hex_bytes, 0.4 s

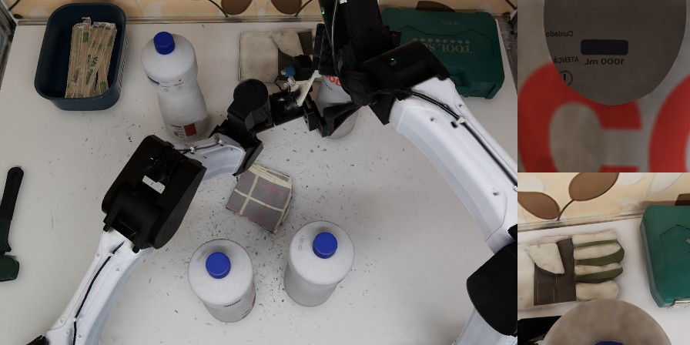R 142 604 486, 11 63 77, 99 0 -13, 69. L 147 723 491, 94 -14 31, 31 -2 -95, 90. Camera 854, -1 92 40, 100 1 0

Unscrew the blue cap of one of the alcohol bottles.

7FF7FF809800800800AD380180680180080080057C
